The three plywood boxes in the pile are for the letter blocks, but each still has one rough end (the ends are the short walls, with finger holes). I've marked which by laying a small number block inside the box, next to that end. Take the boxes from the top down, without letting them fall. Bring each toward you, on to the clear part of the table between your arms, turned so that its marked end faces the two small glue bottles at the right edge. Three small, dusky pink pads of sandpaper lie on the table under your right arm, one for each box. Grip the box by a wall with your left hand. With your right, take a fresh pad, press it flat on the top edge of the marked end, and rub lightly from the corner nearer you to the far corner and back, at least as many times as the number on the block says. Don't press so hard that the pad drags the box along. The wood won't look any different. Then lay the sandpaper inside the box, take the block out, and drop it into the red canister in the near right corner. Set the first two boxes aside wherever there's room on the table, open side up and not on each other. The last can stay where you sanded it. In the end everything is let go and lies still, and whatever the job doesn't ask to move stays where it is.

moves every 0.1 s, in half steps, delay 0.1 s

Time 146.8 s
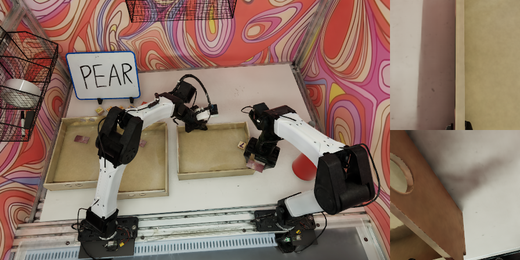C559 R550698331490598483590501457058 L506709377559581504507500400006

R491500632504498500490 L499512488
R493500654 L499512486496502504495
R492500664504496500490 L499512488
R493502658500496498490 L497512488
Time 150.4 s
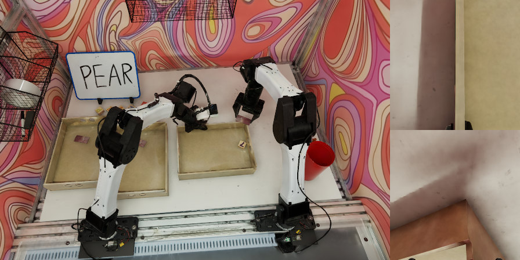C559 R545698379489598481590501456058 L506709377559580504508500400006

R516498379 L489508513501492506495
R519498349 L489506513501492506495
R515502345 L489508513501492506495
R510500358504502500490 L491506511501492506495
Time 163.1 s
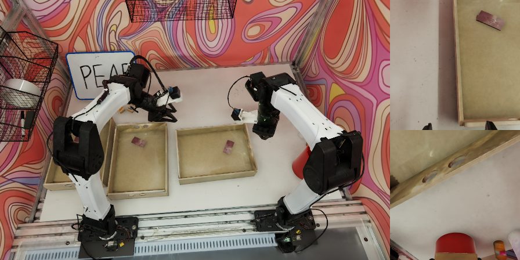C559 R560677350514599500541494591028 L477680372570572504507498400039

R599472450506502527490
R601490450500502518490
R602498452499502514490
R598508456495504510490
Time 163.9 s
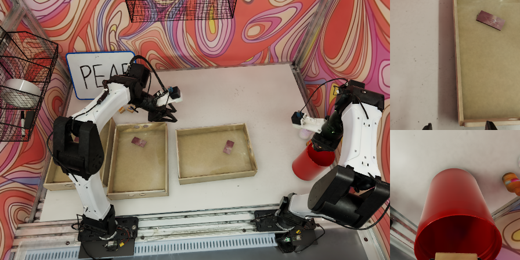C559 R599672335505600502561495579028 L477680372570572504507498400039

R519510494499500508490
R504510504501498508490
R497508508501498508490
R495508510501498508490
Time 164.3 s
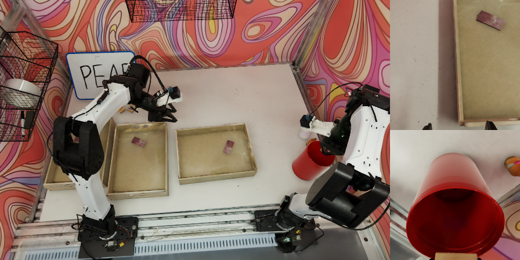C559 R603672332504600501562496579028 L477680372570572504507498400039

R495508510501498506490
R495508510501498506490
R495506510503498506490
R495506508501498506490
R496504506
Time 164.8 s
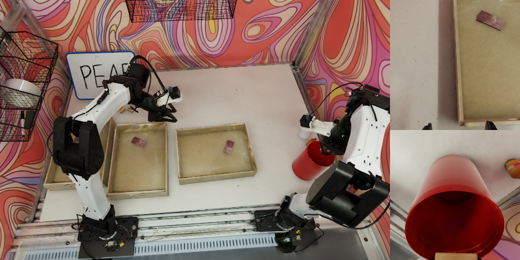C559 R603673333503600502561497579028 L477680372570572504507498400039

R498504504
R498502502
hold
hold
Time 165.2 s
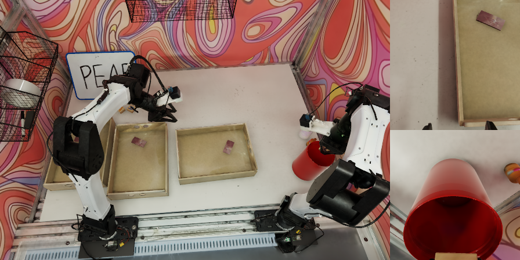C559 R603673333501600502561498579028 L477680372570572504507498400039

hold
R500500498500500500514
hold
hold
R500500498500500500489
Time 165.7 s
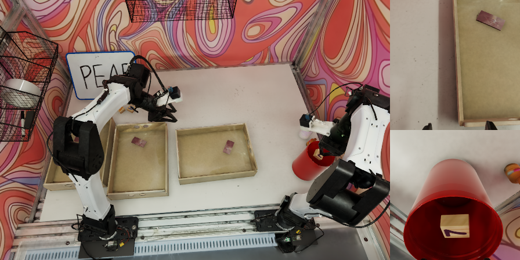C559 R603674333501600502561498579041 L477680372570572504507498400039

R500500498500500500489
R500500500500500500494
hold
hold
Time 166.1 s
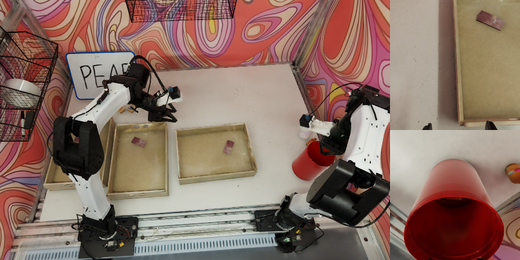C559 R603674333501600502561498579030 L477680372570572504507498400039

hold
R500498500500504500529
R498498500502506500529
R485496513504522504516
R472492528505538508500
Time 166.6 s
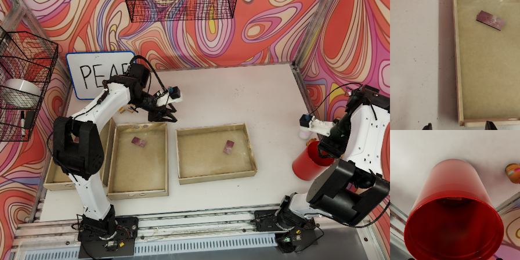C559 R602674333501600502562498579059 L477680372570572504507498400039

R449484552509556513500
R434478575513568517500
R429472586515572517500
R431472586517572517500
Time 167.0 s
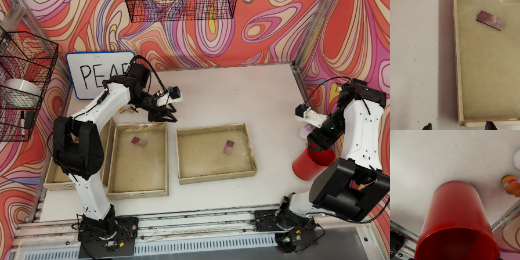C559 R595672340496600506577499564059 L477680372570572504507498400039

R444476574515560513500
R455478562513548509500
R472484544510532505500
R483486531508518503500
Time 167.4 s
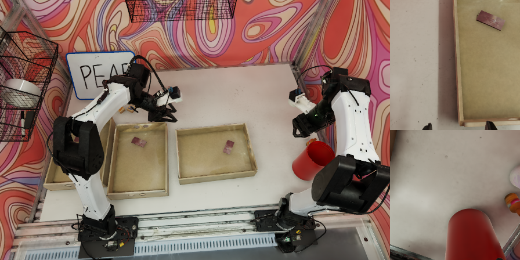C559 R586670349493599511590502543059 L477680372570572504507498400039

R494490522508510501500
R498490518506506501500
R498490518506504499500
R499490516506502499500
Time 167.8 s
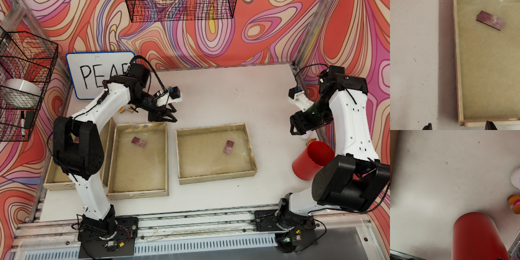C559 R584670350492599512592503539059 L477680372570572504507498400039

R499490516506502499500
R499490514
R501494510
R501498506
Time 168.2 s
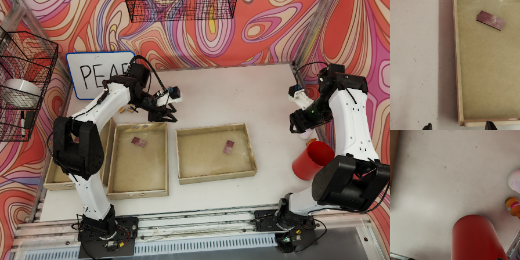C559 R584669352493599514593501538059 L477680372570572504507498400039

hold
hold
hold
hold
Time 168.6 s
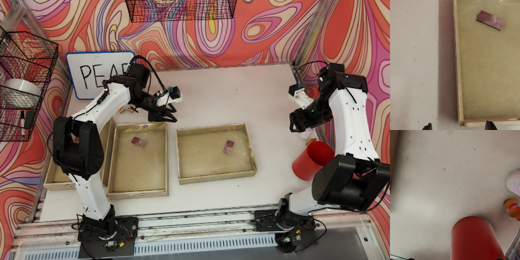C559 R584669352493599515593501537059 L477680372570572504507498400039

hold
hold
hold
hold
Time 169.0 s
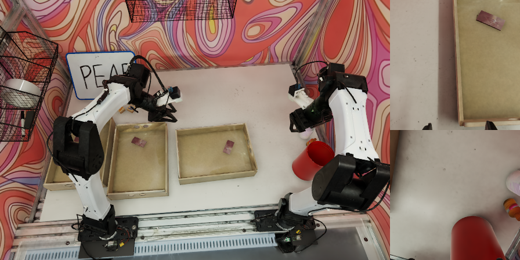C559 R584669352493599515593501537059 L477680372570572504507498400039

hold
hold
hold
hold
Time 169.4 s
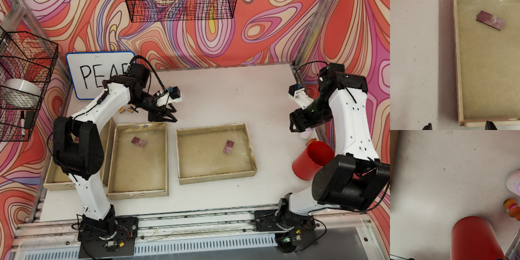C559 R584669352493599515593501537059 L477680372570572504507498400039

hold
hold
hold
hold
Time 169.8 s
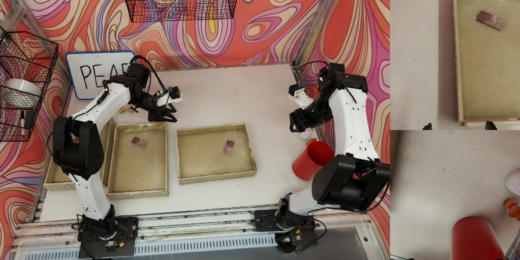C559 R584669352493599515593501537059 L477680372570572504507498400039

done
